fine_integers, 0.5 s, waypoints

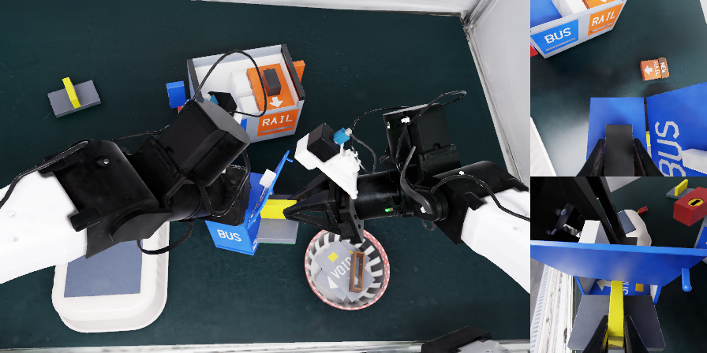R 217 -97 163, 5 86 -50, 91 -25 -33, 12. L 240 -16 177, 38 -45 -81, -33 -88 34, 22. Camera 1 2 714, 43 -10 -90, -5 -99 9
21732,-9731,16321,-18514,-11584,-7350,1202,24003,-1627,17690,26210,-3427,6374,2200

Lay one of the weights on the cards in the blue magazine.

22195,-9857,15951,-18668,-11593,-7487,0,23966,-1658,17696,26204,-3459,6359,0
